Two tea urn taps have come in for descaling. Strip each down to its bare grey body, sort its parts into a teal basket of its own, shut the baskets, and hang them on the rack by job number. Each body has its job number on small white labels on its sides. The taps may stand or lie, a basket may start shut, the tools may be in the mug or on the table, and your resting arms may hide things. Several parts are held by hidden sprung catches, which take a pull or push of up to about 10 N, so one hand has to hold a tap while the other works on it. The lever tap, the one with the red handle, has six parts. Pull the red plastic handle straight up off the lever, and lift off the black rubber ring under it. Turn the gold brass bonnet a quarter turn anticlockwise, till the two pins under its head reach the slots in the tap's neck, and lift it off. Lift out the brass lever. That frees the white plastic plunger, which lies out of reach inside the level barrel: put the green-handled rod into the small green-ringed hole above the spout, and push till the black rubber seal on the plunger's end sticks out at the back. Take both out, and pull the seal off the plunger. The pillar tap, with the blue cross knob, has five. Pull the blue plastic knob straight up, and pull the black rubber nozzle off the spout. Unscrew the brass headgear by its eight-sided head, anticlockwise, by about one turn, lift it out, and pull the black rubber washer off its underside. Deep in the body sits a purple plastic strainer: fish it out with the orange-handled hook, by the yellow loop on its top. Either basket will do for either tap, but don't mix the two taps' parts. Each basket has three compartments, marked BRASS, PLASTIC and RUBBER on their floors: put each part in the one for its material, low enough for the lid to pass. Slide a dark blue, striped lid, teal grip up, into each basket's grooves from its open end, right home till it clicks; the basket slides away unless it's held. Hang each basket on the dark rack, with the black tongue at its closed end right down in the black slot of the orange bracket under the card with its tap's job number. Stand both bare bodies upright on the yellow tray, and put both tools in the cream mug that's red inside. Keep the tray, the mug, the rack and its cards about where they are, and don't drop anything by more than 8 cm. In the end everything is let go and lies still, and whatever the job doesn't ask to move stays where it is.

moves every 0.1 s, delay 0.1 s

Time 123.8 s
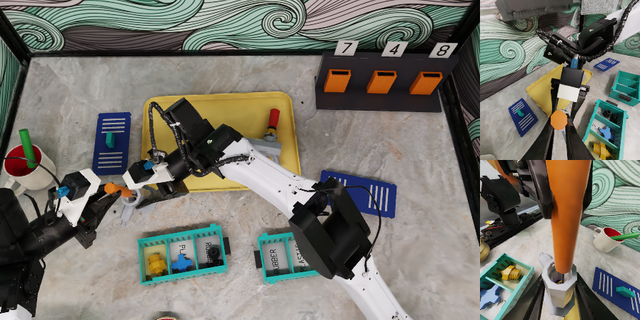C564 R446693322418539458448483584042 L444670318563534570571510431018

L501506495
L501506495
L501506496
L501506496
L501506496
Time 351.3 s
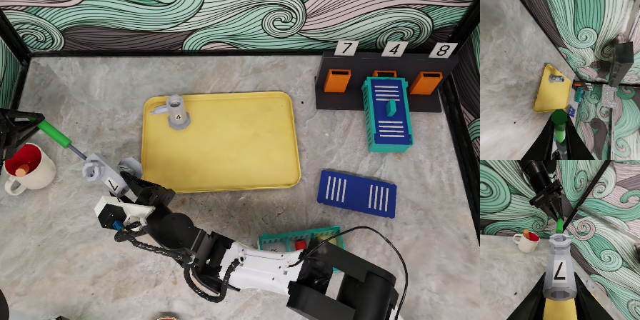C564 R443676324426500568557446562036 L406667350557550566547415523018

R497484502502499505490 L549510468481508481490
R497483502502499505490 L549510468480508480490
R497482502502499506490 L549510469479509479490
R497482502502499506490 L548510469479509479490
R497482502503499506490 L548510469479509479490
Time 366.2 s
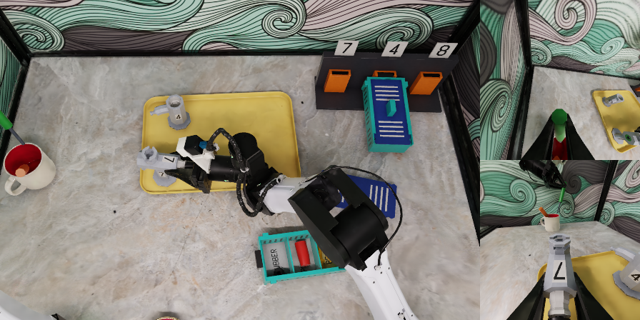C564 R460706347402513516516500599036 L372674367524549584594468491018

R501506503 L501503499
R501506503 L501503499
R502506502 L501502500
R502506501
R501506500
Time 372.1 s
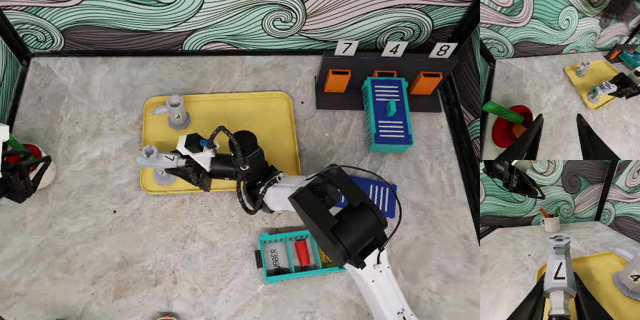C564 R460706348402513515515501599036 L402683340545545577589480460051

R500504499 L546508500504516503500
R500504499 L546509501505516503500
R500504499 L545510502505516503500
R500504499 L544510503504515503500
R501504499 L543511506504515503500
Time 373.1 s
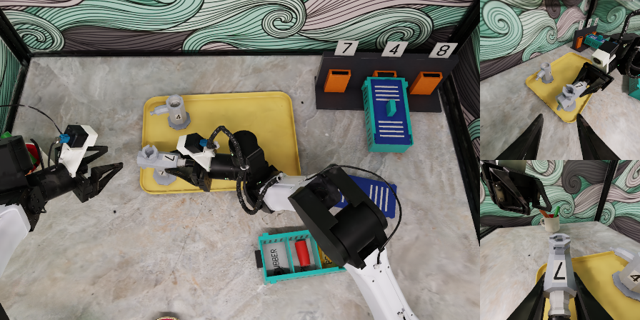C564 R460706348402513515515501599036 L436688342568541560568494427051

R500504499 L517517508499506503500
R500504499 L516515508499505502500
R500504499 L512512508499504502500
R501504499 L510510508500503502500
R500504499 L509510508499503502500
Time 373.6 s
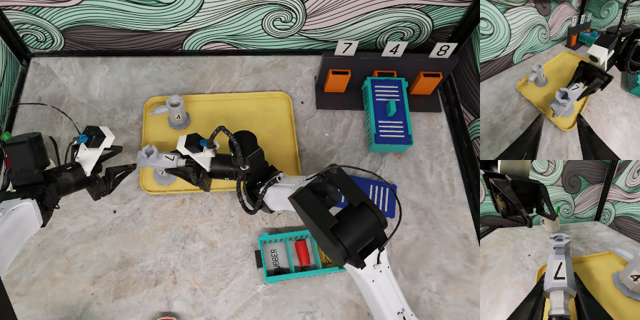C564 R460706348402513515515501599036 L442692344572542556563496422051

R500504499 L509509508500503502500
R500504499 L509509509499503502500
R500504499 L508507509500503502500
R500504499 L505505508
R500504499 L503504507
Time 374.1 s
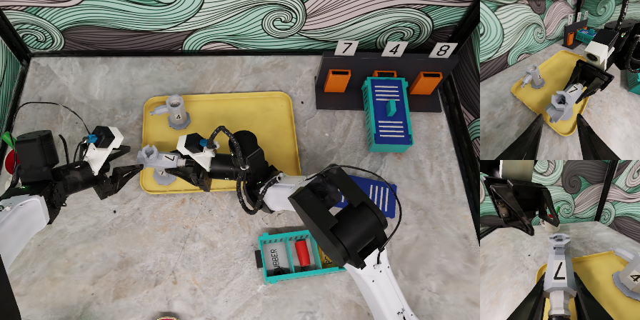C564 R460706348402513515515501599036 L445693344573542553560498420051

R501504499 L502505507
R500504499 L502505506
R500504499 L502505506
R500504499 L502505506
R500504499 L501504505
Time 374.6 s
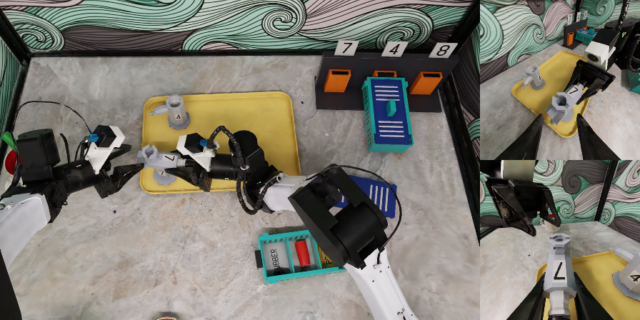C564 R460706348402513515515501599036 L446694345573542553559499419051

R500504499 L500503502
R500504499
R500504499 L500502499
R500504499 L501502499
R500504499
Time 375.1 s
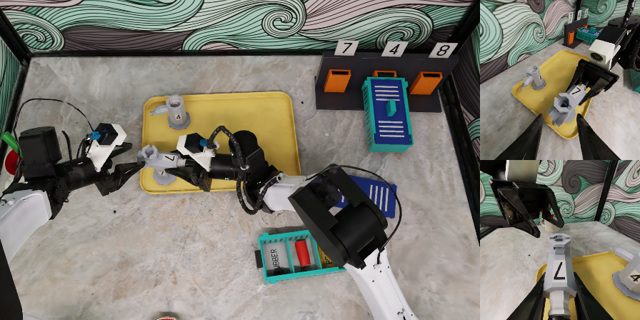C564 R460706348402513515515501599036 L446694346573543553559499419051

R500504499
R500504499
R500504499
R500504499 L506503502
R500504499 L511506504500500498500
R500504499 L513508506
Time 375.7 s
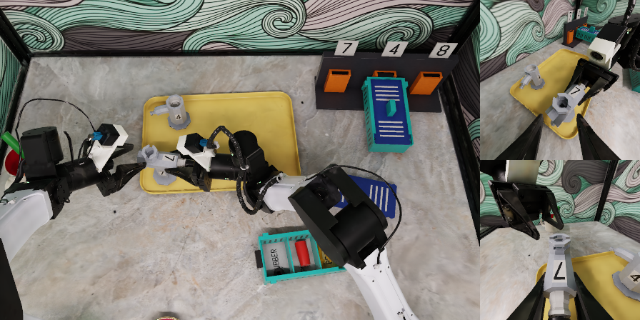C564 R460706348402513515515501599036 L447695346573544552558498419051

R500504499 L508505505
R500504499 L505505504
R500504499 L505504504
R500504499 L506506503
R500504499 L506507503
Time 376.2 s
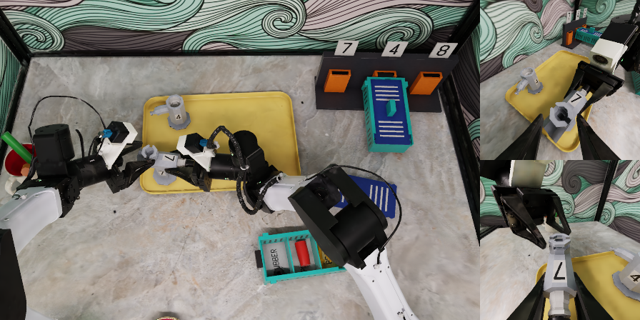C564 R460706348402513515515501599036 L451697349574543552558498418051

R500504499 L506506504
R500504499 L506506504
R500504499 L504504503
R500504499 L501502502
R500504499
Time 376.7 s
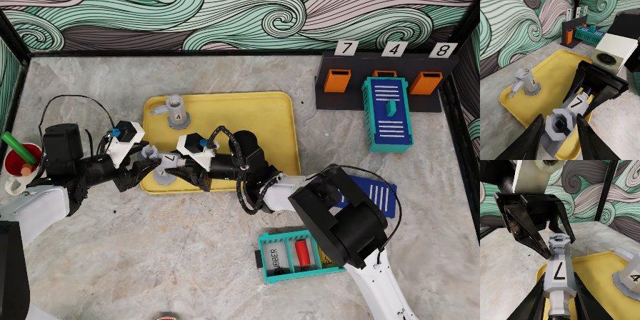C564 R460706348402513515515501599036 L453699350574543551558497418051

R500504499
R500504499
R500504499
R500504499 L500503498
R500504499 L500503498
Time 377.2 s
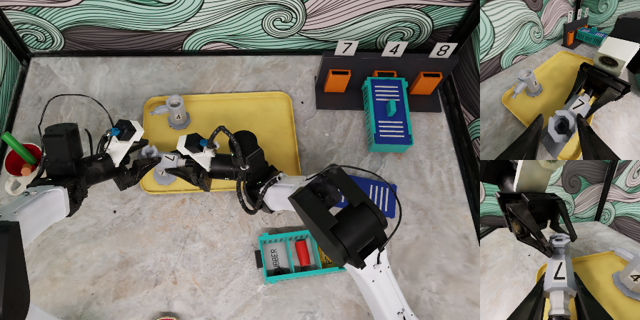C564 R460706348402513515515501599036 L453698351574542553559498419051

R500504499 L500502498
R500504499
R501504499
R500504499
R500504499
R500504499 L500500500500500499460
R500504499 L500500500500500499460
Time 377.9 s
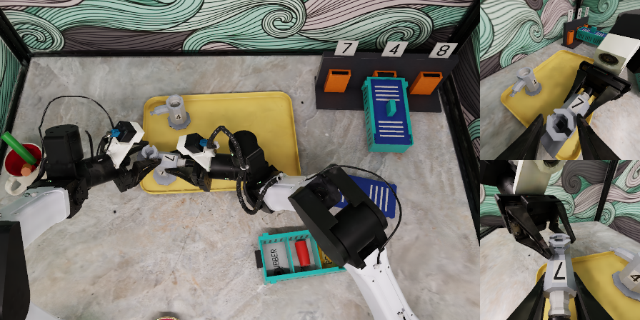C564 R460706348402513515515501599036 L453699350574542553559498419043

R500504498 L500502499498500499466
R500504498 L499502500499499500468
R500503498 L499502500499499500468
R500503498 L499502500499499500468
R500503498 L499502500
R500503498 L499502500
R500503498 L499502500
R500503498
R500503498
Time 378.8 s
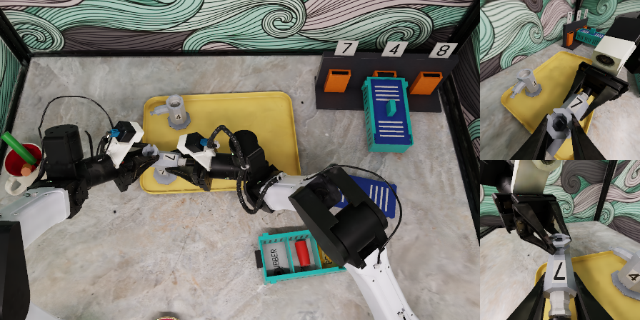C564 R460706348402513515515501599036 L453698350574541553559498419032

R500503498
R500503498
R500503498
R500503498
R500503498
R500503498
R500503498
R500503498
R506503497500500500514
R510502496500500500511
R514501495500500500510
R508481502506500504500
R503462508511500509500 L500502499
R502455508514499510500
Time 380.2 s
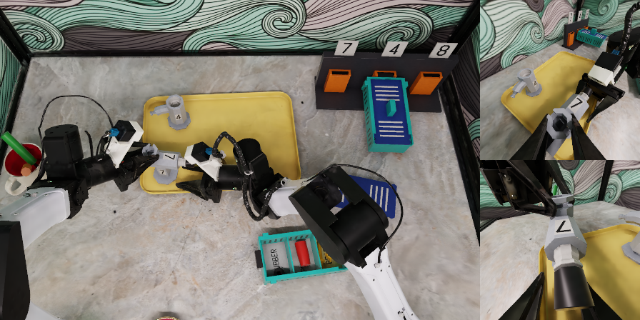C564 R465718345404525514518512598047 L453698350574541553559497420032

R504455506514499510500
R506455505514498510500 L500501499
R506454504514498510500
R502454504514498510500
R499454504514497510500
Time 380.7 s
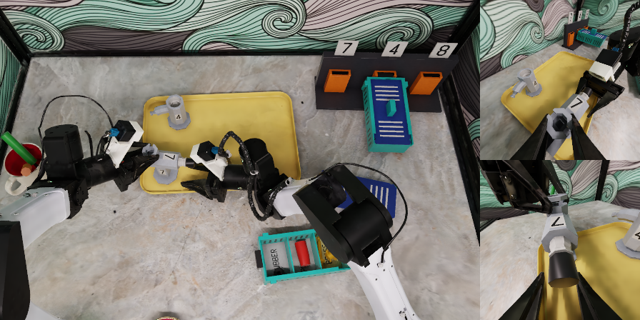C564 R468718345404524516519512597047 L453698350574541553559497420032

R497454504514497510500
R496454504514497510500
R496454504514497510500
R496454504514497510500
R496455504514497510500
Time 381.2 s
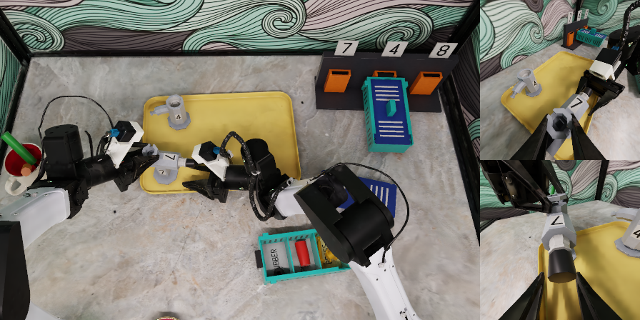C564 R469717345404524515519512597047 L453698350574541553559497419032

R495457505514498510500
R495464504513498508500
R496475503510499506500
R497486503506500504500
R498492503504500503500
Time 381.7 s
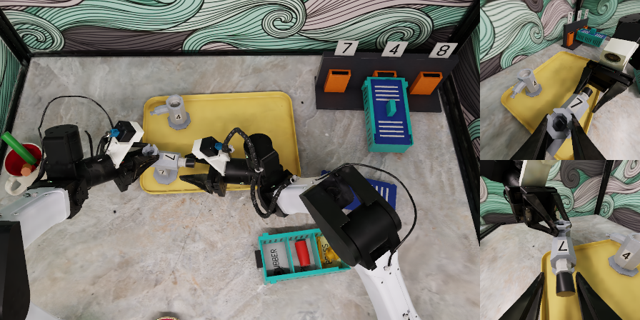C564 R468708345402516515516504599047 L453698350574541553559498419032

R498496502
R499498502
R499501502
R499502501
R500504501
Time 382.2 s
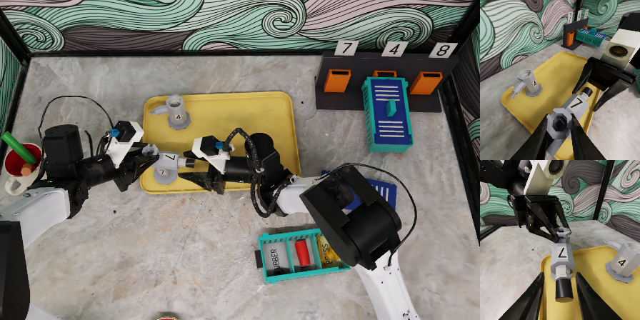C564 R468705346402513515515501599047 L453698350574541553559498419032

R500504500
R500504500
R500505500
R500504500
R500504500
R500505500
R500504500
R500504500
R501504500
R500504500499501499460
R500504500499501499460
R501504500499501499475
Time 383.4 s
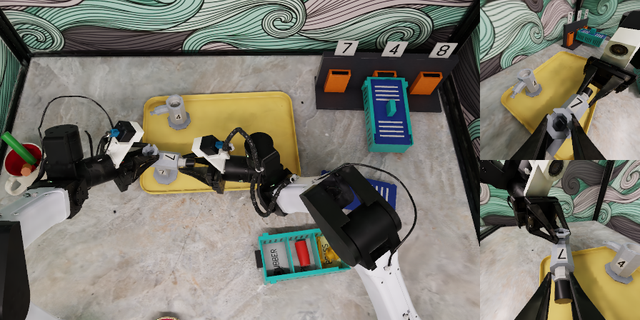C564 R468705346402513516516501599023 L453698350574541553559498419032

R500504498499500499482
R500504499499500499482
R500504498499500499482
R500504499
R500504499
R507504498
R513504498
R518505495
R523504495
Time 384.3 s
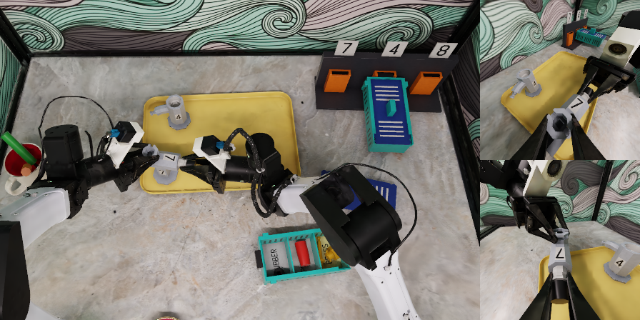C564 R468705346402512516516500599019 L453698350574541553558498419032

R524504495497499498490
R522504495496499498490
R519504495496500498490
R515502496497500499490
R514501496497500499490
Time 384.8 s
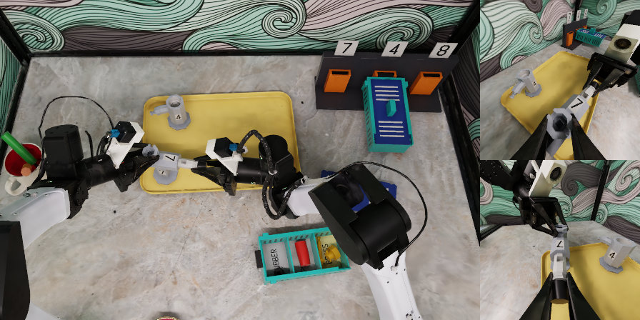C564 R474705345402512516516500599019 L453698350574541552558498419032

R514500496497500499490
R515499496497500499490
R515498496
R511494496
R505485497502498502490
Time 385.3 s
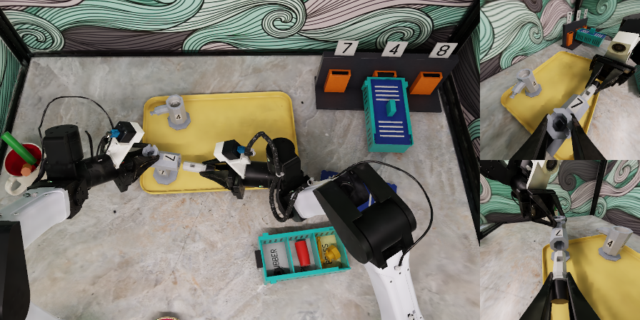C564 R479709345403515517518504598019 L453698350574541552558498419032

R502481498503498503490
R502480498504498503490
R502480498504498503490
R502481498504498503490
R502482499504499503490
R501486500503499503490
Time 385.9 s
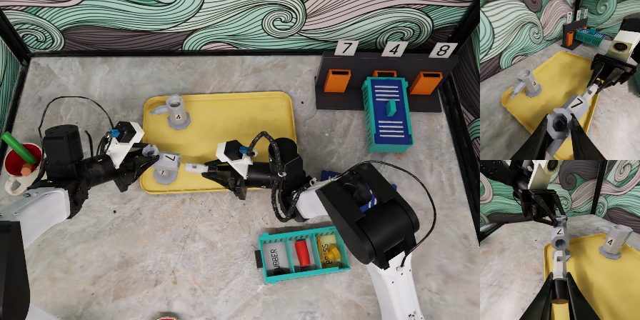C564 R480707344402515516517504598019 L453698350574541552558498419032

R500492500
R500497500
hold
hold
hold
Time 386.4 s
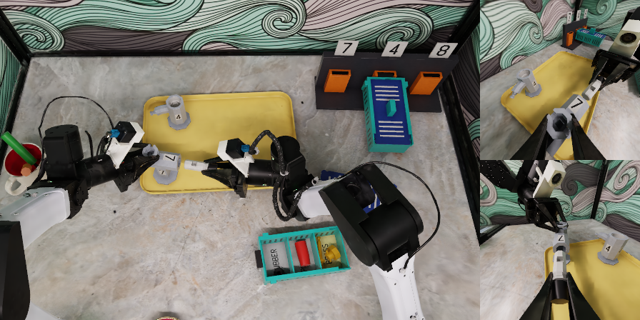C564 R480704344402512515516502599019 L453698350574541552558498419032

hold
R500502500
R500502500
R500502500
R500502500
R500502500
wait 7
L500501499499500500524
L500501499499500500524
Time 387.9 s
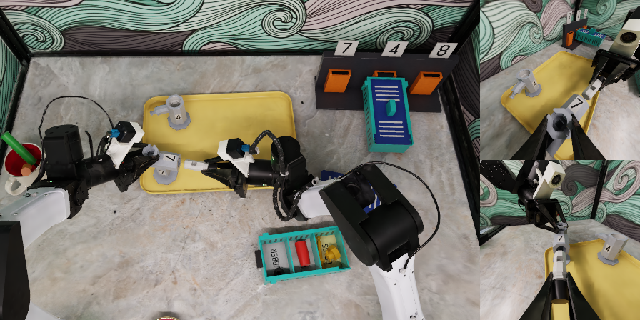C564 R480704344402512515516502599019 L453698350574541553558498419033

L500501499499500500521
hold
hold
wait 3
R503489500501499498490 L493488494
R506478500501497497490 L486476489
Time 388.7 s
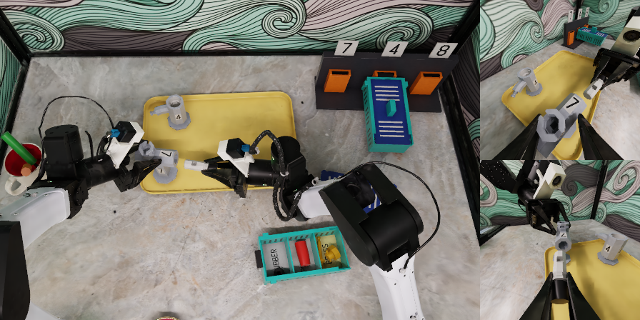C564 R480704344402512515516503599019 L453699350574542553559498419055

R516470499504492494490 L481465484
R524464497508486492490 L480454484503502498500
R526466494510483491490 L503450486511509497487
R523471490509481490490 L526451486518515497487
R516481485505482491490 L535458488520516496492
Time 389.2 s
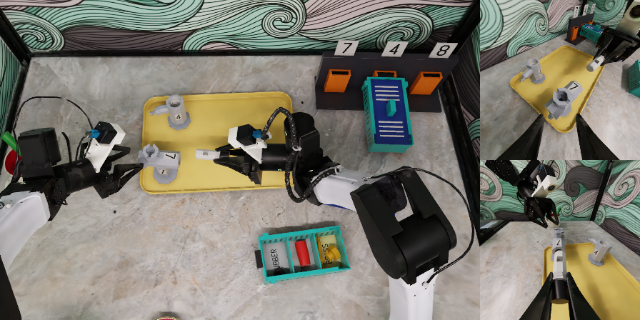C564 R488694347402519510509494599020 L446694344571547552563492422046

R511481481504481490490 L542460487522518496500
R509478480503480490490 L543459488524518495500
R508476480503482491490 L539457491525516495500
R502475478503483492490 L538455492526516494500
R497480476501484493490 L535455492525515494500
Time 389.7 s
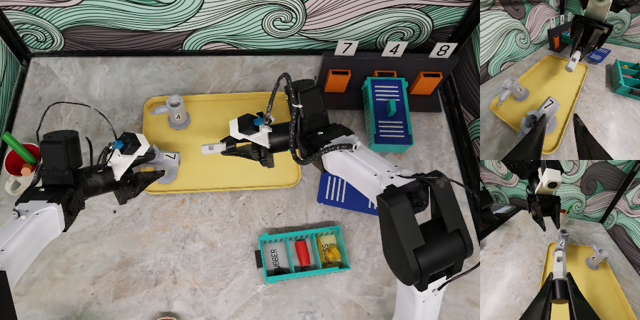C564 R491686347405531496491484598020 L459690339579542545549501413042

R493482477500485494490 L534456492524514494500
R493486480499487495490 L530458492522513494500
R489497479497488494490 L520461495519510494500
R488506481495489494490 L512465498516507494500
R488509484495490494490 L508467499514506495500
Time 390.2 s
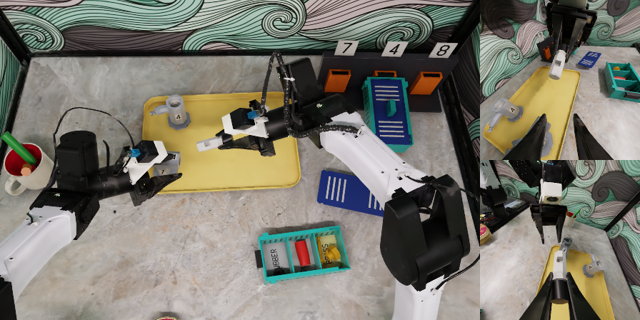C564 R489677344408538487477476594020 L468686337583536541541510409042

R490507487495492494490 L508468498514506495500
R491505488496493494490 L508469498514506495500
R491503489496493495490 L508469498513506495500
R491503489496493495490 L507472498512506495500
R492505489496494496490 L506481499509504497500
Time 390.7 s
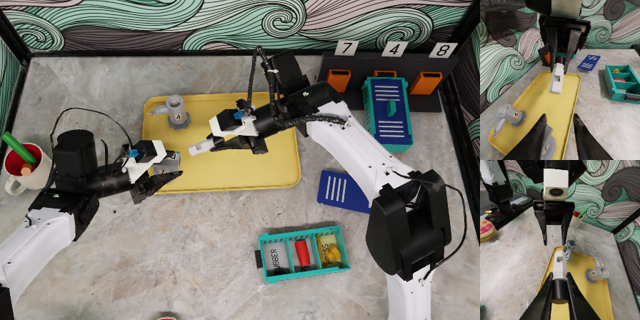C564 R485676343411543481469476592020 L469682336585532542539515409042

R496507488495496496490 L503489501505503498500
R498507489495497497490 L502494501
R498506490495497498490 L500497502
R498505491495497499490 L499498503
R497504492495497499490 L499499503
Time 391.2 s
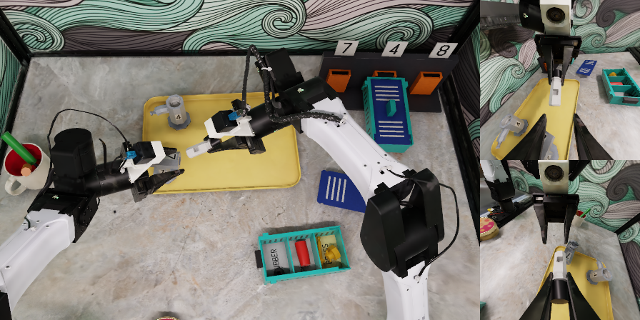C564 R484677342413545480466476591020 L471678336588527540536519409042

R497503493496498499490 L499499503
R498501494497498500490 L499499503
R499499496 L499500502
R500498498 L499501501
R500498499 L499503501
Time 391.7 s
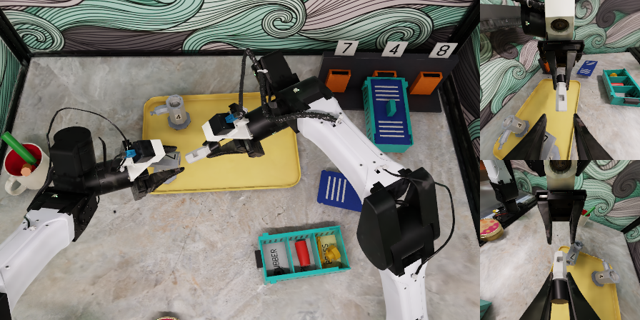C564 R484678340415546476464480591020 L471677336588527540536520409042

R499498500 L499502501
R499498500 L499502501
L499502500
L499503500
L500503500
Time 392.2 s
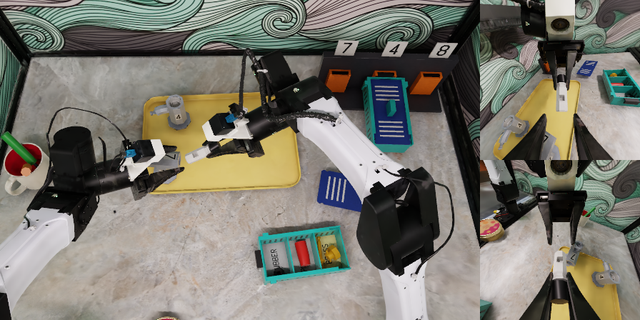C564 R484678340414546476464481591020 L471677336588527540536520409042

L500502500
L500502500
L499502501
hold
hold
hold
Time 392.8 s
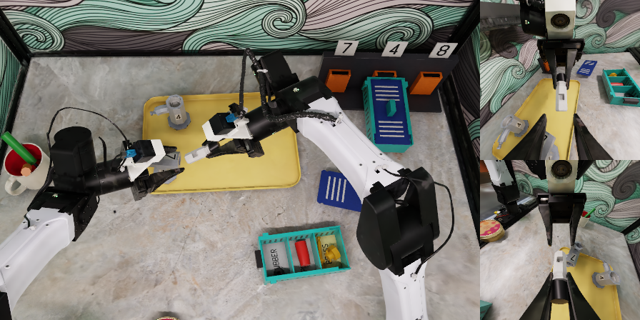C564 R483678340414545476464481591020 L471678336588527540536519409042

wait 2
L506503502
L511505504499501500500
L514506505
L511501504
L509497505
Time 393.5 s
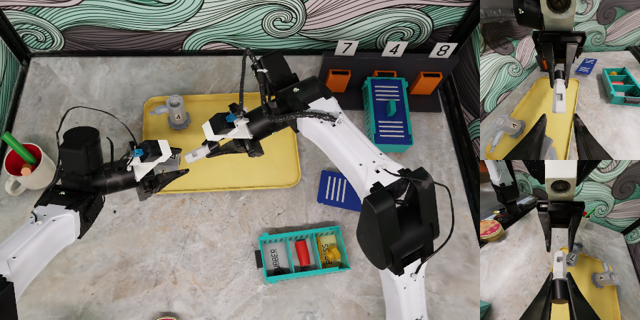C564 R483678340414545476464480591020 L473681337588529538535517408042

L509495506
L511496506
L511497505
L510496505
L509496506
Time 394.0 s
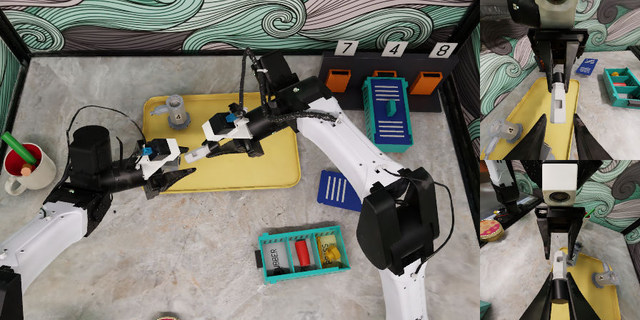C564 R483678340414545476464480591020 L476682338587530538535517408042

L507495505
L504494504
L503494502
L503494502
L503494501
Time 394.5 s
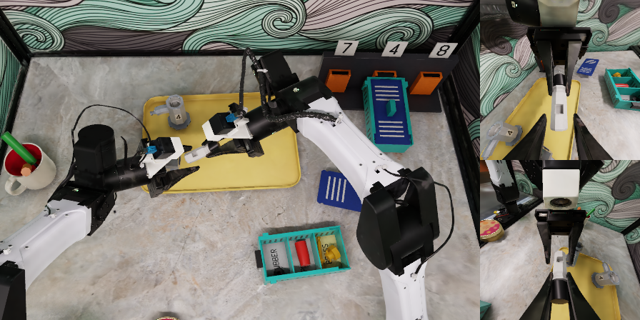C564 R483678340414545476464480591020 L477682339587530539535518408042

L503494501
L502495501
L501496501
L501497500
hold
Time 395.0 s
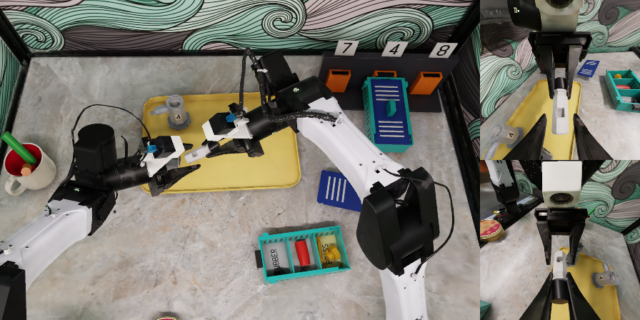C564 R483678340414545476464480591020 L478681340588528539535518408042

hold
hold
hold
L500500500500500501460
L499500500500500501460
L499500500500500501480
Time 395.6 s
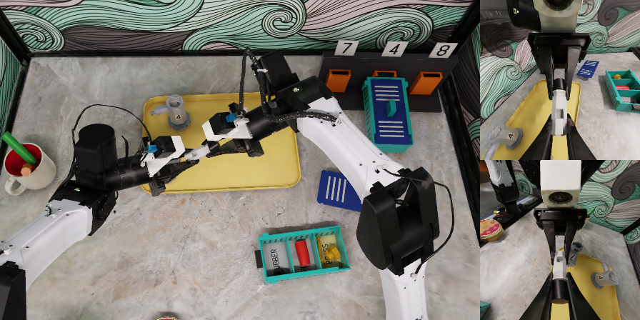C564 R483678340414545476464480591020 L478681339588528539535518408020

L499500500500500501481
L499500500500500501481
R503500500499500500514
R506499500499500500511
R508498501499500500509
R509497500
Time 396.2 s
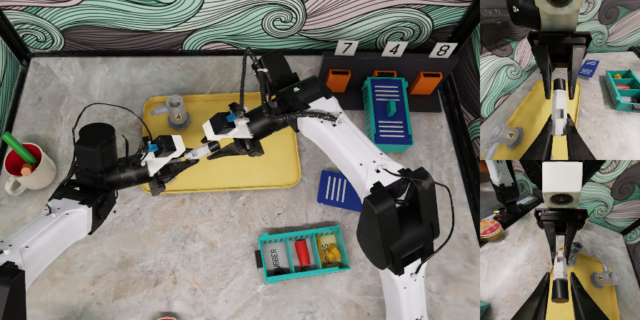C564 R484678340414545476464479591030 L478681340587529539535518408020

R509497501
R508498501
R506500500
R504500499 L500498500
R504500499
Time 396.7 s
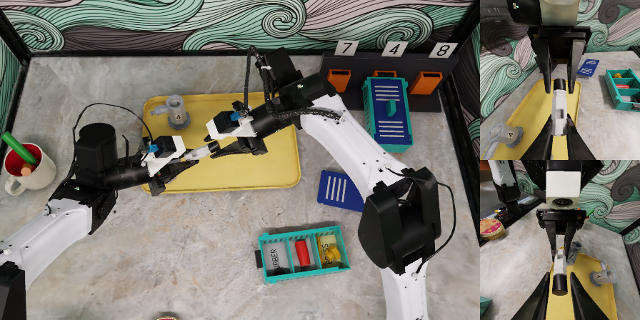C564 R485677341414545476463479590030 L478681339587529539535518408020

R504500500
R503500500
R502500500
hold
hold
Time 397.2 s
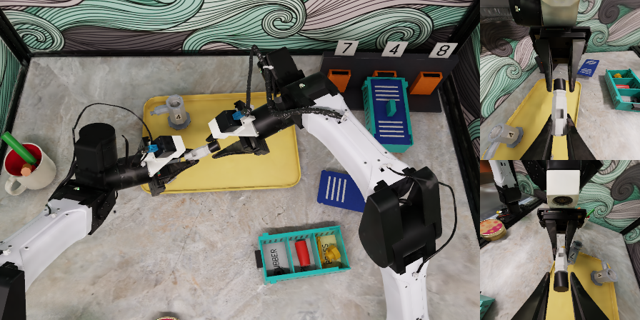C564 R486677341414545475464480591030 L478681339587529539535518408019

hold
R500501500500500499470
R500501500500500499470
R500501499499500499482
R500501500499500499482
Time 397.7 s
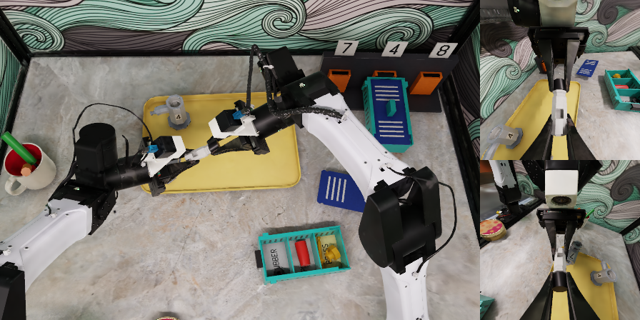C564 R486676341414545475463480591019 L478681339588529538534518408019

R500501499499500499482
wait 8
R503501503500501500490 L498501501
R506500507 L497503501499499501490
R509501509500503499490 L495507500497499501490
R511502512501504499490 L494510499495498502490
